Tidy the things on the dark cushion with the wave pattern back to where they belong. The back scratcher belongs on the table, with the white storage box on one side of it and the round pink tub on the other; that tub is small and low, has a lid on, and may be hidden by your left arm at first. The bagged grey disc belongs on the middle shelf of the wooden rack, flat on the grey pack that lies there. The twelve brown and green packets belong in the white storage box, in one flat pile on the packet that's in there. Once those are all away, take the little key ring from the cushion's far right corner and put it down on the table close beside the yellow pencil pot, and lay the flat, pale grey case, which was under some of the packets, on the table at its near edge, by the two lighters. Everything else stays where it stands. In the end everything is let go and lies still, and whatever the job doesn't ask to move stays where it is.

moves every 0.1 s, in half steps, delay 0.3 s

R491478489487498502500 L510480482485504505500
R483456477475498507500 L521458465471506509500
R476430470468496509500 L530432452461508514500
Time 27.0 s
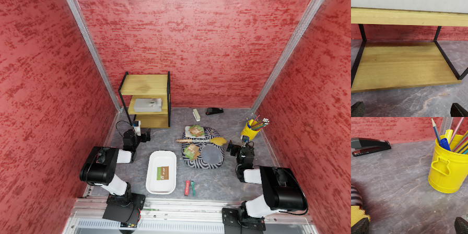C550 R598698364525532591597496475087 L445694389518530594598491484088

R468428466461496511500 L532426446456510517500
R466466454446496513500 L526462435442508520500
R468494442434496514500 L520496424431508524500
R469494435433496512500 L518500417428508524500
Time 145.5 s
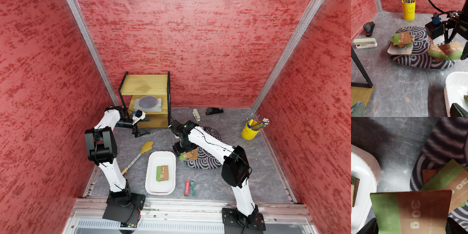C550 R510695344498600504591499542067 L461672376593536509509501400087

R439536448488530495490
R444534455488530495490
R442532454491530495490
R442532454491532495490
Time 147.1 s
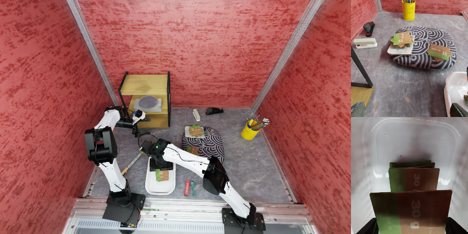C550 R479703323495600501600505508067 L461672376593536509509501400087

R511566499494502489490
R514566499494502489490
R514566499494502489490
R513558501494502489490
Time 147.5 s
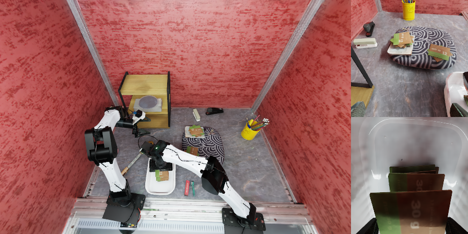C550 R478706324495600501600505508067 L461672376593536509509501400087

R513552501494502489490
R514550499494502489490
R514546499495502490490
R514544499495502490490
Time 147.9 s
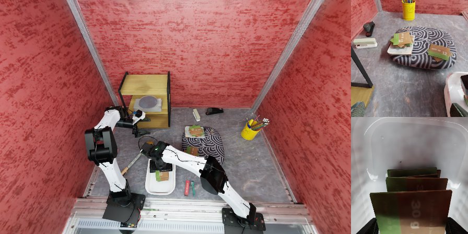C550 R478709324496600500600504508067 L461672376593536509509501400087

R515544498494502489490
R513538498495502490490
R510528498497502492490
R507512498
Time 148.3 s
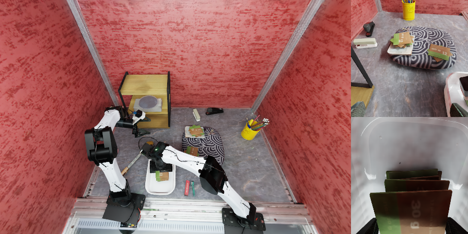C550 R478711324497600500600503508067 L461672376593536509509501400087

hold
hold
hold
R503498500500500500514
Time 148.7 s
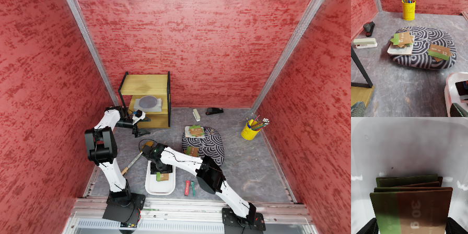C550 R479715323500600498600500508067 L461672376593536509509501400087

R503498500500500500514
R501498501500500500510
R497494503
R497494503
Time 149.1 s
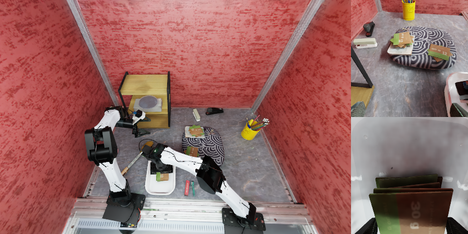C550 R479716323500600498600500507074 L461672376593536509509501400087

R497492503
R497464503503500503500
R497436503503500505500
R499410504503500505500
R501396501505500507500
R526404510503502505508
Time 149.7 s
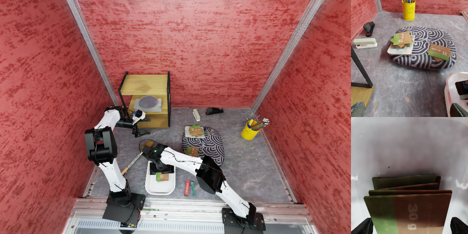C550 R479715323501600498600500507079 L461672376593536509509501400087

R551420518501506501508
R574440534500510500505
R585458543500512500500
R577474537501510499500
